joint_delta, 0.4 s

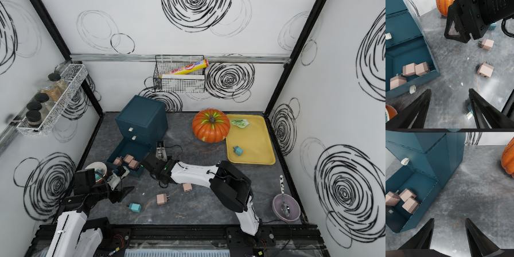R joints 62 114 82 -19 33 44, 317 97 111, 71 21 -67, 18 -98 -11, 58. L joints 10 35 24 -43 37 42, 195 232 124, 57 -52 -64, -70 -71 -5, 68. Camera -122 -52 887, 64 -1 -77, -1 -100 1

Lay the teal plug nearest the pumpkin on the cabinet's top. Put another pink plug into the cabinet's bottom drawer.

R503438446389582690501 L334490475541481470501
